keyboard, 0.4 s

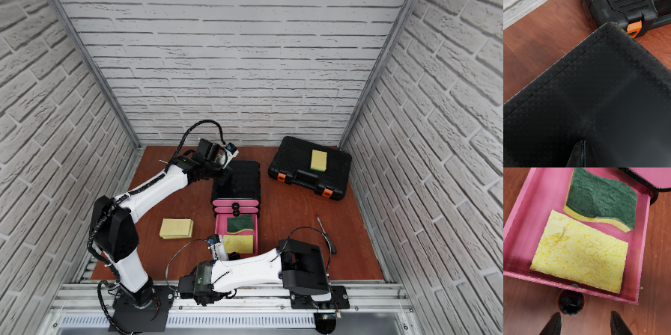R -56 785 223, 17 75 64, 88 -41 24, 35. L -81 681 525, 47 74 49, 73 -1 -68, 0. Camera 882, 1 78 63, 100 -1 0

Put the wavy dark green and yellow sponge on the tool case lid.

R> d29 r13 w32 k6 q27 x16
